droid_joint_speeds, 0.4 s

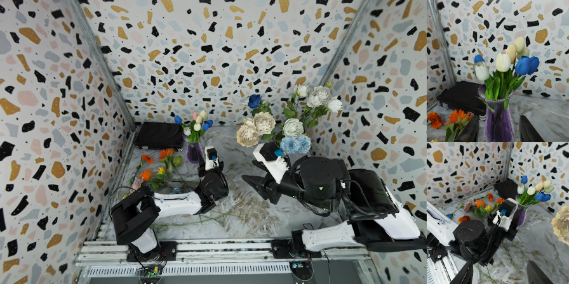R joints 81 68 108 -68 27 10, 117 -54 462, 58 69 -42, 78 -62 7, 51. L joints -62 91 47 60 -78 18, 310 81 285, 95 31 6, 31 -95 -4, 36. Camera -130 61 881, 64 -2 -76, -2 -100 1

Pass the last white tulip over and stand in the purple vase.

done
